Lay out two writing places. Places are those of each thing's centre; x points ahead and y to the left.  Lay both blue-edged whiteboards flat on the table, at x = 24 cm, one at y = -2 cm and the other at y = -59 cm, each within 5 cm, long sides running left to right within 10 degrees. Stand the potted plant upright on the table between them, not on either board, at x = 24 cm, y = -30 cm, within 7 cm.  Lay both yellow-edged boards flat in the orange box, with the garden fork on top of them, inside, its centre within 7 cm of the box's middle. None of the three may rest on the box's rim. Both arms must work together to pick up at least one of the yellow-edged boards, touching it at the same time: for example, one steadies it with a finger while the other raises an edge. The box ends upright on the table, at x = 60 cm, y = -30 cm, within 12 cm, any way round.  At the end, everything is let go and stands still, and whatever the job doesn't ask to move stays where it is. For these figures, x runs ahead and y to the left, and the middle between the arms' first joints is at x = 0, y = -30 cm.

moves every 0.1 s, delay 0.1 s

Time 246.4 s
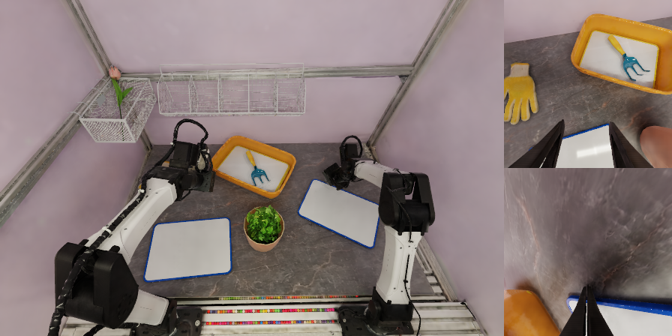C551 R583701394481590540554544428000 L458656363511580559598500481058

R494504484495500500500
R495505484495499500500
R495505484495499500500
R496504486495499500500
R497504489496500500500
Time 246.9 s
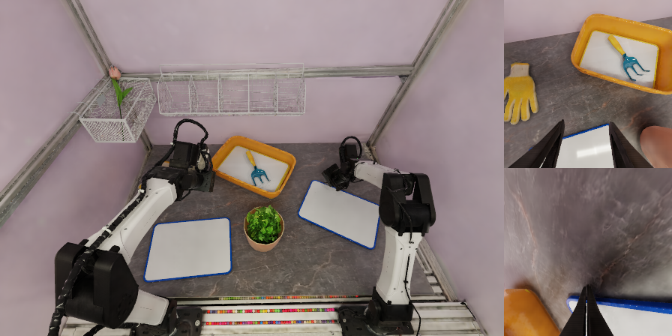C551 R582701392481590538554542428000 L458656363511580559598500481058

R499504493497500500500
R500504495
R500504497
R500503498
R500503498
R500503498
R500503498
R500503498
R500503498
R500503498
R500503498
R500503498
R500503498
R495503491498499499500
R489503485497499499500
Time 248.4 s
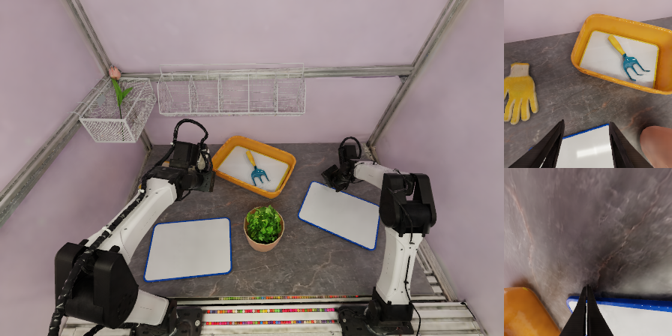C551 R581701391481591538554542427000 L458656363511580559598500481058

R484503478495498499500
R480503474494498499500
R479503472494498499500
R480503471495498499500
R481503470495498499500
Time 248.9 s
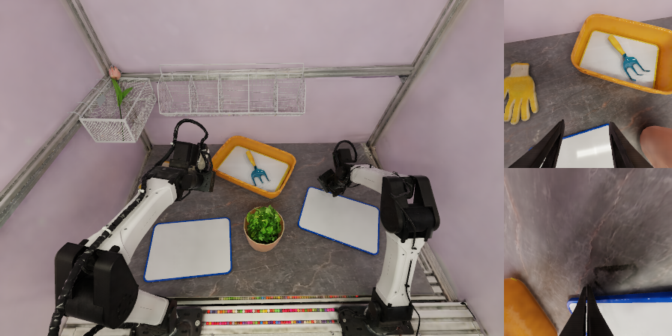C551 R575701382483593534557537427000 L458656363511580559598500481058

R482502471495498499500
R483502471495498499500
R484502470495498500500
R485502469495498500500
R486502469495499500500
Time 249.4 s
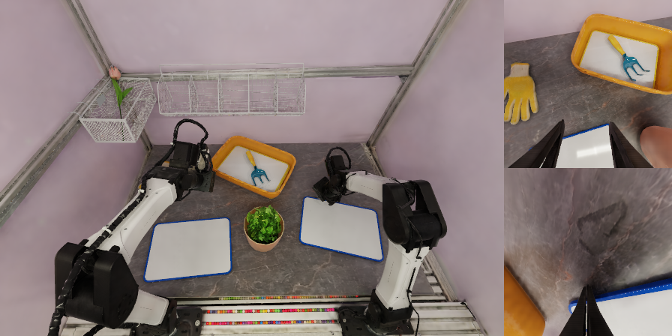C551 R569701370485594529561532427000 L458656363511580559598500481058

R487502470494499499500
R487502469494499499500
R489502469494499499500
R489502467495499500500
R500500500500500500500
